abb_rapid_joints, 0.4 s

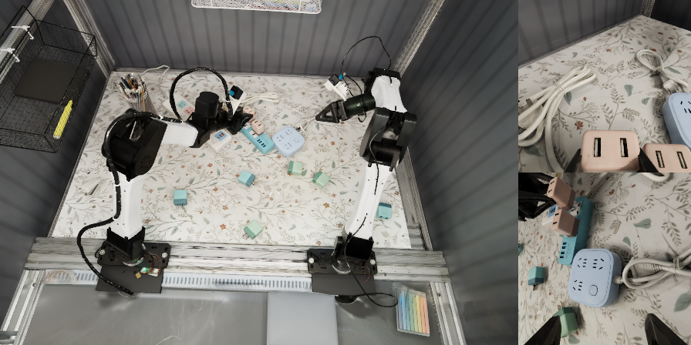R joints -12 139 122 -84 -53 -57, 458 -260 116, 5 81 -58, 67 -46 -59, 66. L joints -26 121 68 31 21 6, 478 2 91, 61 -70 -38, -74 -67 4, 39. Camera -190 -47 900, 47 0 -88, 3 -100 2
T_ROB_R: MoveAbsJ [-12.0,138.6,122.4,-83.6,-53.5,-56.7], vmax, fine, tool0;
T_ROB_R: g_MoveTo 66.3;
T_ROB_L: MoveAbsJ [-25.9,121.3,67.7,30.5,21.1,5.9], vmax, fine, tool0;
T_ROB_L: g_MoveTo 39.3;

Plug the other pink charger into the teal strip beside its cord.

T_ROB_R: g_MoveTo 65.8;
T_ROB_L: MoveAbsJ [-26.0,121.8,67.4,31.1,21.1,5.9], vmax, fine, tool0;
T_ROB_L: g_MoveTo 28.1;
